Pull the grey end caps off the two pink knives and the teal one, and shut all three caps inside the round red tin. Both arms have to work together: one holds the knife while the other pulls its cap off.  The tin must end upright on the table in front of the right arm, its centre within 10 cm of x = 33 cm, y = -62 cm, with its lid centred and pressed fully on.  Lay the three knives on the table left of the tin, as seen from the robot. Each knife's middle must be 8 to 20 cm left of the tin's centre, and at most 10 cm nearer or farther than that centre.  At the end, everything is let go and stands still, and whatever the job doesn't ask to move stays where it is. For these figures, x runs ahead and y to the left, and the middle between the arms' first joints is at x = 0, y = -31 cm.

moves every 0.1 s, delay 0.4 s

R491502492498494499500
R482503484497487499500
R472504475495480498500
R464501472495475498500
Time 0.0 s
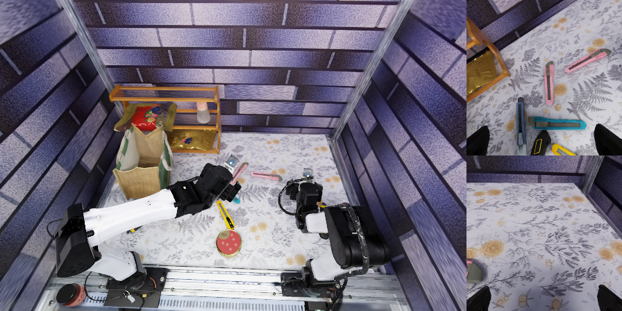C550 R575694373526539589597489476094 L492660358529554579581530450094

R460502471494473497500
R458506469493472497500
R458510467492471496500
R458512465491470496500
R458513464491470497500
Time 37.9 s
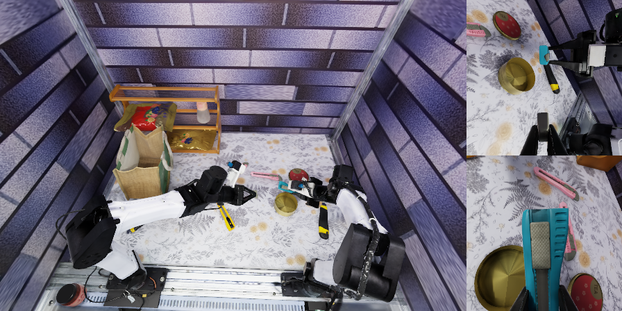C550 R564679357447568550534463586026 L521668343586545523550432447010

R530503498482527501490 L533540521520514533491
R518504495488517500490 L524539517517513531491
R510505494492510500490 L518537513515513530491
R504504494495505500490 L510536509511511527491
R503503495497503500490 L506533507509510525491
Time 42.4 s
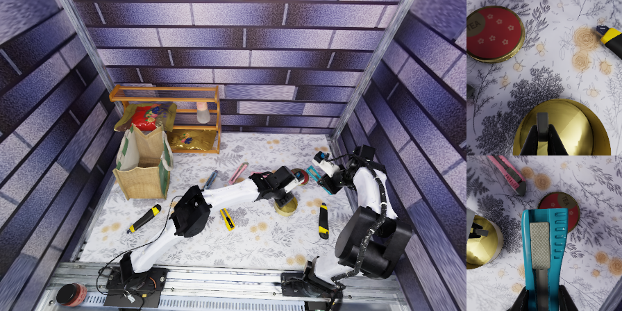C550 R585677362475586544578491562026 L558701358558576528544500410010

L496516497498500503513
L496513497498500503511
L497509497
L498504498
L499501499
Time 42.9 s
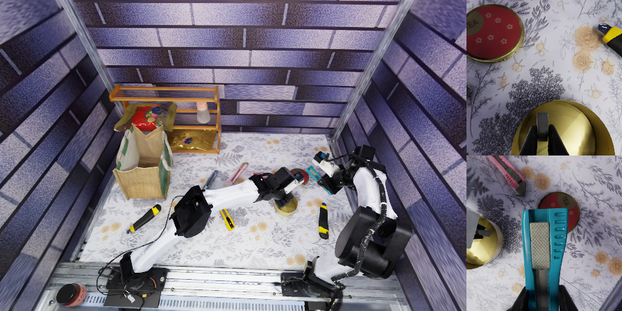C550 R585677362475586544578491562026 L558702358558576529544500410022

hold
hold
L499489500
L498477500
L492460495498498496500
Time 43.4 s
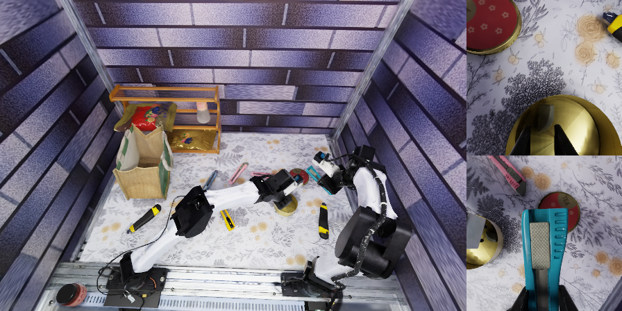C550 R585677362475586544578491562026 L557705358556578528544500410022

L486444491497495492500
L464436477492488484500
L450422468489482474500
R481504497497504499490 L443413463486479466505
R463508494495508499490 L451408465486477459505
R441511490492513499490 L455413467485478457505
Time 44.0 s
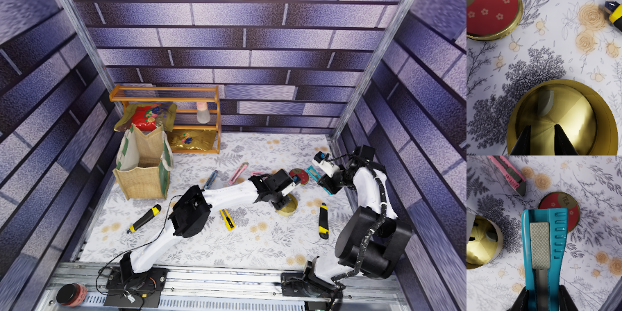C550 R585677362475586544578491562026 L550703354552581525549496413022

R432510490492517498490 L451422467482478459500
R432510491492522498490 L451429469481481462500
R434512492491526498490 L452433471481483464500
R436513494491529497490 L463442477485487469500
R437514495491531497490 L472454482487491475500
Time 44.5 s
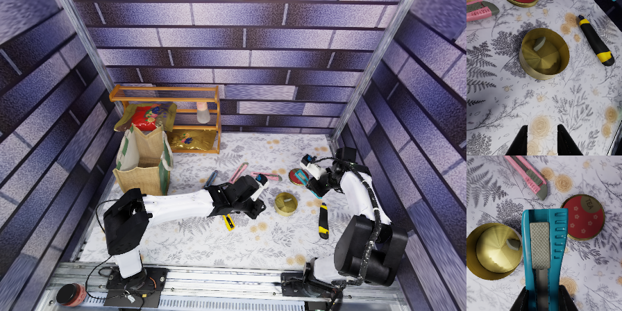C550 R567680358476589538579496561026 L522681335569568526564461433028

R437517495491531497490 L487468491492495483500
R436516498492532497490 L494480498495497490500
R448520502495528497490 L499485501498499493500
R461527503497524497490 L499485502500499494500
R482536506500518497490 L499485502501500495500
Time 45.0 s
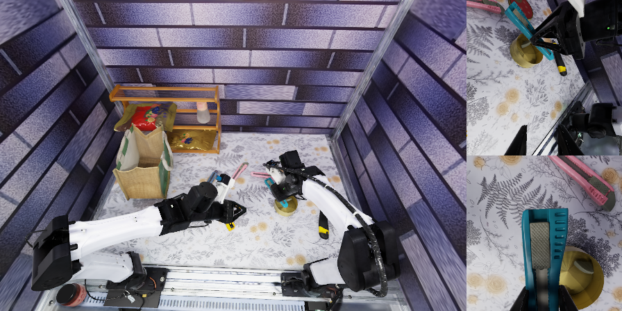C550 R538686353483594528588501547026 L507666326581551527558433454028

R492539510503513498490 L499486502502500495500
R498538510504508499490 L499486501503500495500
R498536509504505499490 L499487500503500496500
R497526510505503499490 L500492500502500497500
R496518511505502499490 L500498500
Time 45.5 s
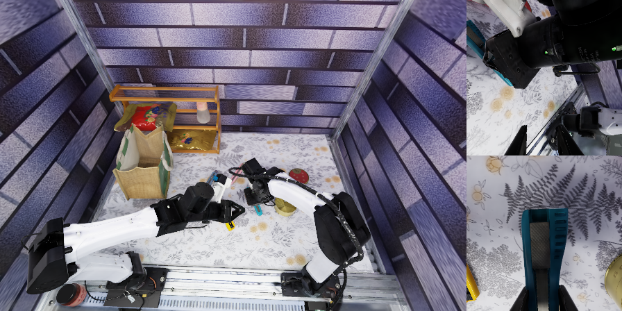C550 R520698351492598521597503526026 L506665326582550527557429459028

R497511510505502498490
R498509508504501498490 L500503500
R500507505503501497490 L500502500
R501507503502501497490
R501506503502501496490
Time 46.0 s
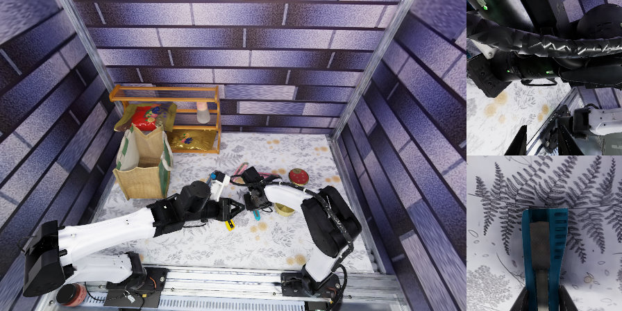C550 R520709351492597522598503521026 L506661326585545528553427457028

R501506503501501496490
R502506502501501496514
R501504502501501497511
R500500503502501498510
R500499502
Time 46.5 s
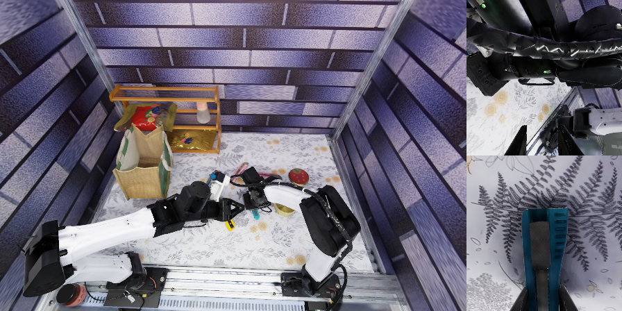C550 R519709353491597524598504521026 L506661326585545528553427457028

hold
hold
hold
hold
hold
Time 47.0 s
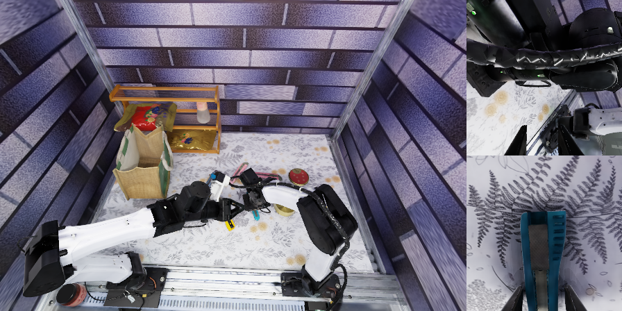C550 R520711353495597525598500520037 L506661326585545528553427457028

hold
R500490499
R500479498
R503465503499495500500
R505454508499490500500
R513460524497474498506
R523473536494460496506
R529489544492448495508
R529503544490441495505
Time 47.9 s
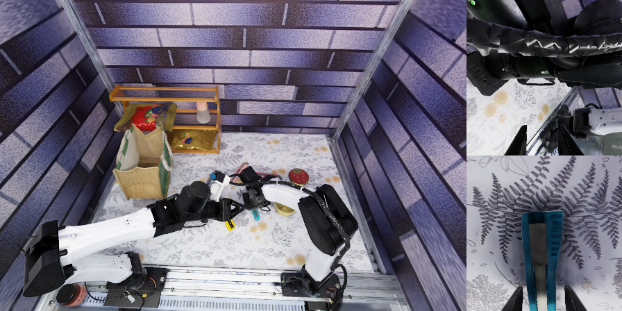C550 R519705354496597524597499522037 L506661326585545528553427457028

R526506540491436498508
R522502541494433502506
R519498536497437505507
R516497531499441508500
R511498517499452508500
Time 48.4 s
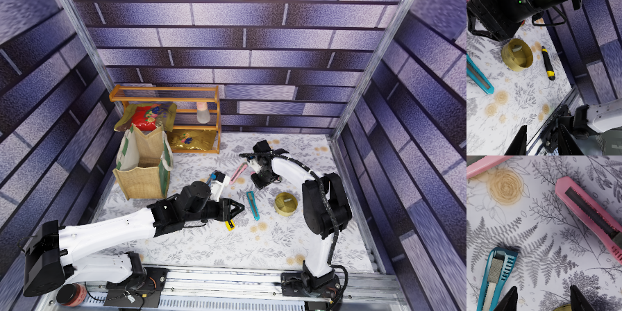C550 R530699376491598516576497565049 L506661326585545528553427457028

R507499508498462507500
R501499496496474506500
R497499491496483505500
R497499488495490505500
R498499489496494505500
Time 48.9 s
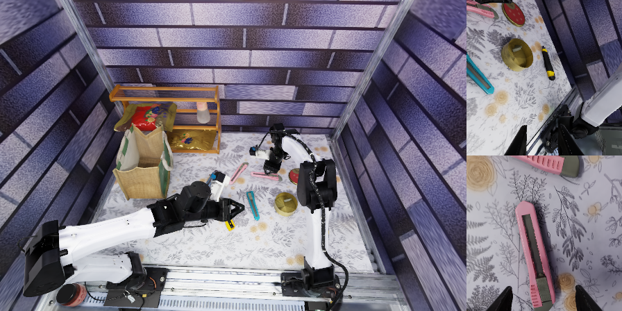C550 R539699393480598509526496597055 L506661326585545528553427457028

R498499491496496504500
R499499493496498504500
R500499494497499503500
R500500497498500503500
hold
